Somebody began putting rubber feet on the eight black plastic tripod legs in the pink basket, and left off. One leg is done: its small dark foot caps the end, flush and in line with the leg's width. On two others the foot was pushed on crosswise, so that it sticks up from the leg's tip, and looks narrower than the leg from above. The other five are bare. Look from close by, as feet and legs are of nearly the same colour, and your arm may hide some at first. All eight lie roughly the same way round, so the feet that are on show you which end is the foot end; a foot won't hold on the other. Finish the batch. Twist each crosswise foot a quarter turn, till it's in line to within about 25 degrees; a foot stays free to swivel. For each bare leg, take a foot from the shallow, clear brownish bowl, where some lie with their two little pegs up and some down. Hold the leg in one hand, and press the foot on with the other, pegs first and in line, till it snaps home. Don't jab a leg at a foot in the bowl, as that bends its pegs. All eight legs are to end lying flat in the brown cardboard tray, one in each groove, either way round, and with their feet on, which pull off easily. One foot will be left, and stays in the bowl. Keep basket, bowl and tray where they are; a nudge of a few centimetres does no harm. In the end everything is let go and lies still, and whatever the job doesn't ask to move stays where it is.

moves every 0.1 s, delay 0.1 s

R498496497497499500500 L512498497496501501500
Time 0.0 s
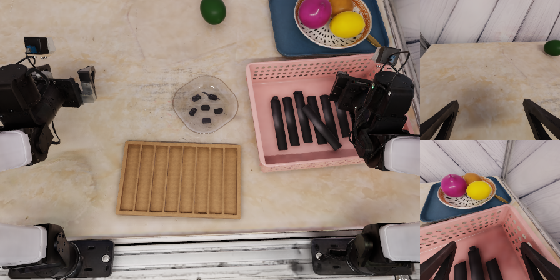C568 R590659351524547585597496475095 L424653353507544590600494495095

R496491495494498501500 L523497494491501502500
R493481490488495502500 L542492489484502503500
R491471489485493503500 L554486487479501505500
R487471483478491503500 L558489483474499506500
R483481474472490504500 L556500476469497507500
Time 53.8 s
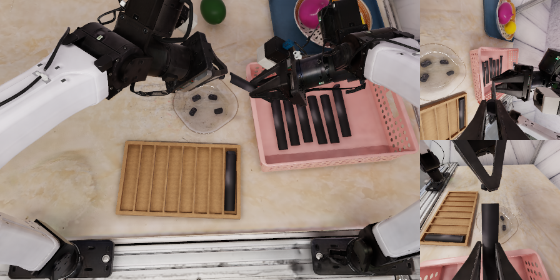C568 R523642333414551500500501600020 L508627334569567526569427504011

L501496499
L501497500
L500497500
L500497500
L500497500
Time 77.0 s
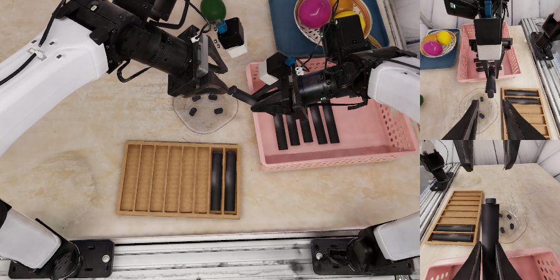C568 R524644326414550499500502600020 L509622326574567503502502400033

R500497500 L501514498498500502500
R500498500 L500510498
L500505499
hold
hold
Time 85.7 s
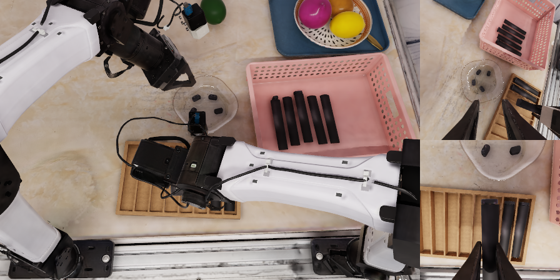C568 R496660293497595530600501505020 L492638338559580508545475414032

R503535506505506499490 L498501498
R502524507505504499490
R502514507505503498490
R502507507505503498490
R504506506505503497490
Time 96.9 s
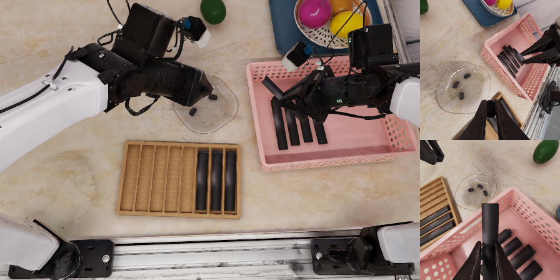C568 R540652333432569524546515588020 L501639333563572528573455449010

R450466497519460518490 L498447508490461477491
R461470494515468516490 L499448506489461477491
R476475491510479512490 L507456506491465479491
R485478493507487509490 L513466506493468480491
R491481494505492507490 L519479506497477485491
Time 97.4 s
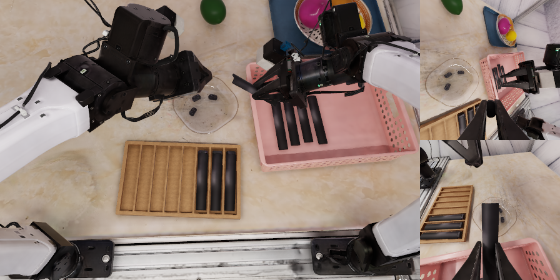C568 R526647335417556503507505600020 L500629333563565543576436487010

R492482496503495506490 L522488507500484489491
R493482497503496505490 L515486511503489492491
R493482498503496505490 L509485511504492494491
R494484498503497504490 L504480510505494494491
R496488499502498503490 L503478509506496494491
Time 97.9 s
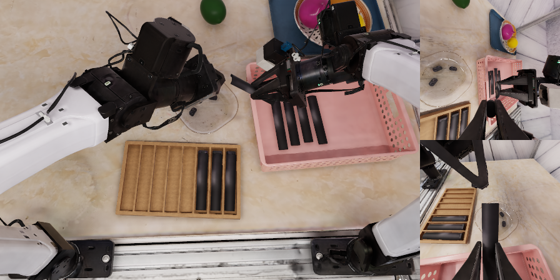C568 R524644334415553500502502600020 L506631333559564549572430505010

R498493498 L503478507506497494491
R499494499 L503479507506497495491
R500496500 L503481505505498496491
R500496501 L502483503504499497491
R501498501 L502485502503499497491
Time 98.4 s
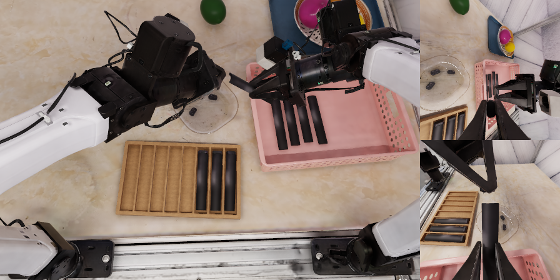C568 R523643333414551499500502600020 L507629335559561552570429505010

L501487501503500497491
L502489501502500498491
L502493501
L501497500
hold
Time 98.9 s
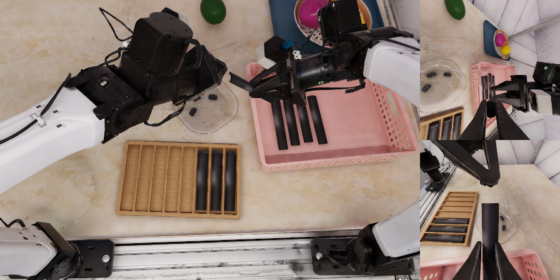C568 R523642333414551499500501600020 L507625335561558554568426503010

L499503499
L499503499
L499503499
L500503499
L499503499
L500503499
L500502500
hold
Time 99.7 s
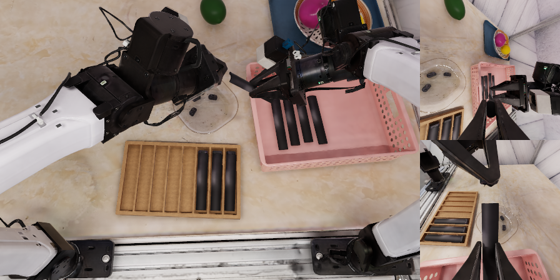C568 R523642333414551499500501600020 L507625335561558554568427503010

hold
L502504501
L503506501
L503507502
L505509502
L506510502
L505510502
L504509502
L502507502
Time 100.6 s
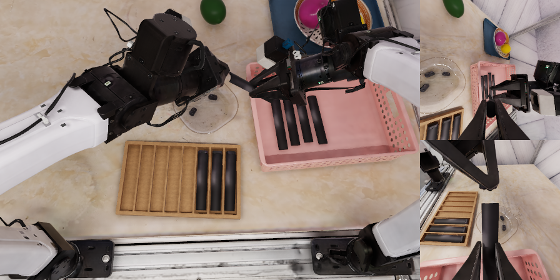C568 R523642333414551499500501600020 L508626335561559554568427503011

L502508502
L502508502
L501508502
L501508502
L500506501
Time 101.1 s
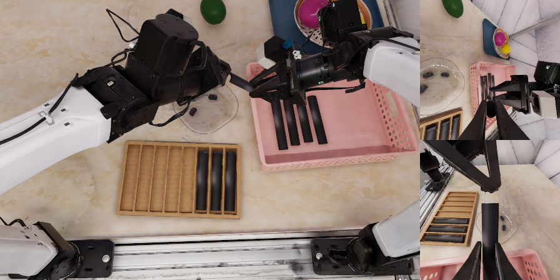C568 R523642333414551499500501600020 L509626335561558554568426503011

L499505500
L499504499
L499503499
hold
hold
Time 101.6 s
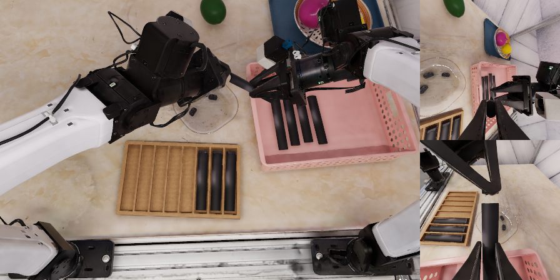C568 R523642333414551500500501600020 L509628336561559554568427503011

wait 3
L501500499
hold
L501501499
L501501500
hold
L502501501
L502502501
L502501501
hold
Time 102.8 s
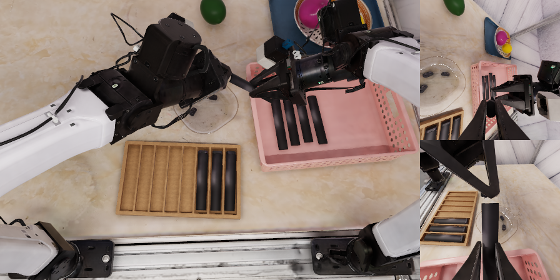C568 R523642333414551500500501600020 L510628335560559554568427503011

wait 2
R494490499502498505490 L505510494497502501490
R490481499504496508490 L508519489495504502490
R487475498506495511490 L510526485492506504490
R486473498506494512490 L509527484492506504490
R483467496507492515490 L509531479490508505490
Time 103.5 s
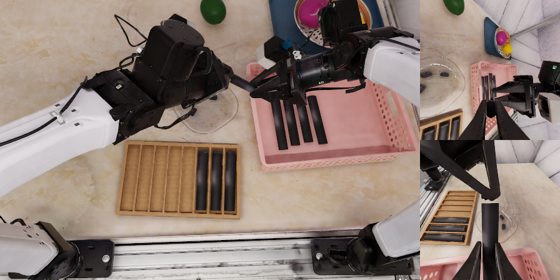C568 R524643333415552500501501600020 L510629336560559554568427504011

R480461495508491517490 L508533475489509506490
R478458494509490519490 L508536473487509506490
R476455494509489520490 L508538471487510507490
R475452493510489521490 L508540469486511507490
R474450493511488522490 L509542467485511507490
R473447492511487523490 L509544465484512508490
R472444492512487524490 L509547463483512508490
R471444492512487524490 L509547463483512508490
R471444492512487524490 L509547463483512508490
R472444492512487524490 L509547463483513508490
R472444492512486524490 L509547463484513508490
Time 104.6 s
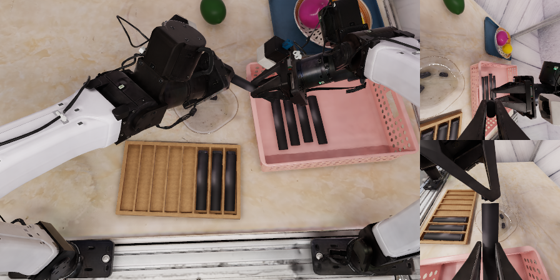C568 R524643334415553500501501600020 L511630336560559554568427504011

R471444492512486524490 L509547463483513509490
R471444492512487524490 L509546463483513509490
R471444492512487524490 L509546463484513509490
R471444492512486524490 L508546463484513508490
R471443492512486525490 L508546463484513508490
R471443492512486525490 L510550461482514508490
R471443492512486525490 L512554459481515507490
R471443492512486525490 L513557458480516506490
R471443491512486525490 L513559456479516505490
R470443491512486525490 L511556456479516506490
R469442491512486525490 L510555456479516507490
R469442490512485526490 L509554456479516508490
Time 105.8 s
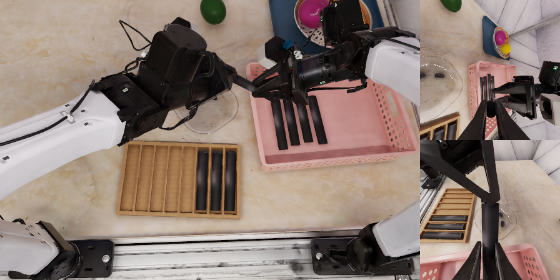C568 R525643334416554501502501600020 L512631336562556554566425503011

R468442490512485526490 L509554455479516508490
R468441490512485526490 L508554455479516508490
R468441490512485526490 L505547458481514510490
R468441490512485526490 L502539462483512512490
R468441490512485526490 L503539462483512512490
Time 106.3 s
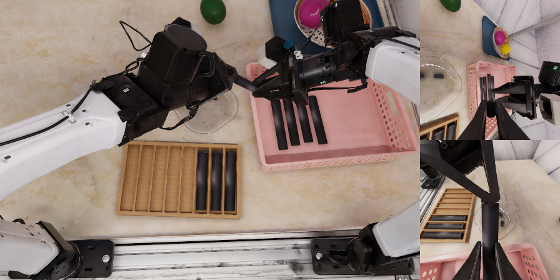C568 R525643334416554501502501600020 L513631336562556554565424503011

R468441490512485526490 L503540462483512512490
R468442490512485525490 L503541462484512511490
R468442491512486525490 L503541462484512510490
R469442491512486525490 L503541463485512510490
R469442491512486525490 L504541463485512510490
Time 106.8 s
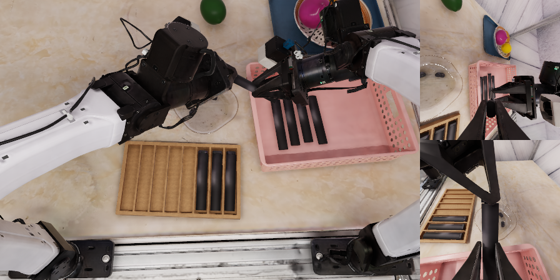C568 R525643334416554501502501600020 L512631336562558554566425504011

R469442491512486525490 L504541463485512510490
R469442491512486525490 L504541463485512510490
R475456493509489520490 L502529473489509508490
R481470496506493514490 L500517482493506506490
R487482496503495509490 L498506490497503504490
R494494497500498504490 L496496498501500502490
R493493497500498504490 L496497497
R493493497500498505490 L497498496500501503490
R493493497500498505490 L497498496500501503523
R493493497501497505490 L497498496500501503523
R493493497501497505490 L497497496500502502519
R493494497500498504490 L499495497
R495495498501498503490 L499493498
R497497499 L500492499
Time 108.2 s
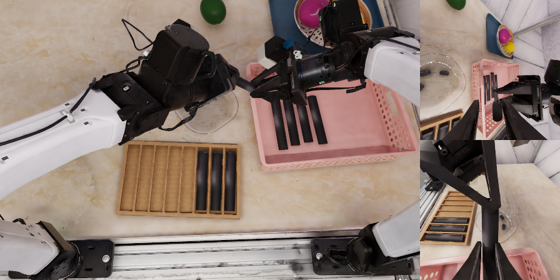C568 R523642333414551500500501600020 L511633335560560553569428505033

L493484500
L485478501
L475475501503502499500
L468476502506504499500
R499501497497507497490 L460489500515512500500
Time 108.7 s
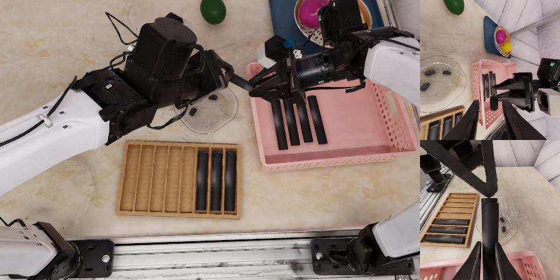C568 R523641333413550499499500600020 L507626334561558553568427501033

R497501493494513495490 L455505495522520501500
R494503486489526490490 L453517492528527502500
R494506485485536486490 L458511493533531500500
R494509488482545483490 L463501492538535498500
R496510495481551482490 L465495490541537497500
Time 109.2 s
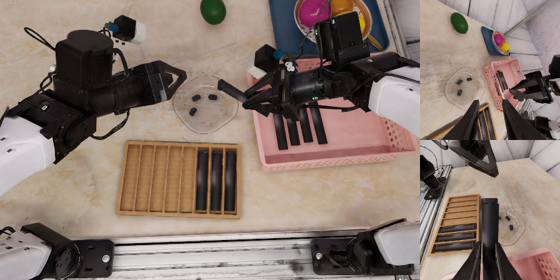C568 R519639324418556509516507598020 L485629333570548553568432471033

R498515498480555481490 L466494487542538497500
R501520498479558480490 L466495484542538497500
R496527491479559479490 L475498483535534498500
R492529484480560478490 L482503481528529498500
R485529483483561478490 L494502482518521498500
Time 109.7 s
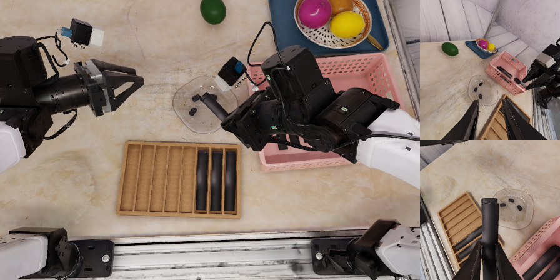C568 R509641312443577529563518575020 L468629332586528543551456426033

R485533483484562477490 L500499486511515497500
R487536484486562476490 L502498492505509497500
R488536482487562476490 L500500496501505498500
R491542480492550480490 L499501499499503498500
R494548478497537484490 L499502500499502498500
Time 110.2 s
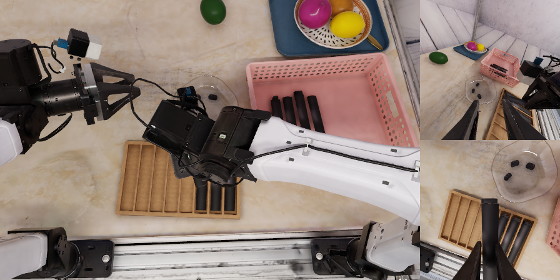C568 R491651299482594528597511523020 L468629328592522533539467414033

R505548484501524487490 L499502500
R506543494504516490490
R507537505506511493490
R508537510507508494490
R510530511507505494490
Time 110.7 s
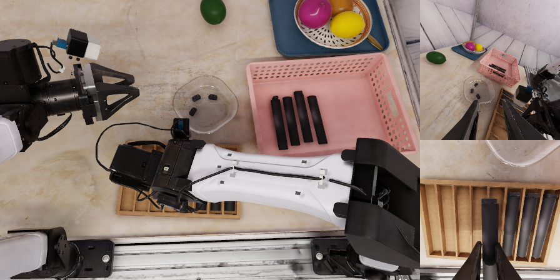C568 R488664290497597524600503501020 L467629328593521531537466414033

R510522510507503494490
R509514511507503494490
R510511510507503494490
R511511510507502493490
R512511510507502493490
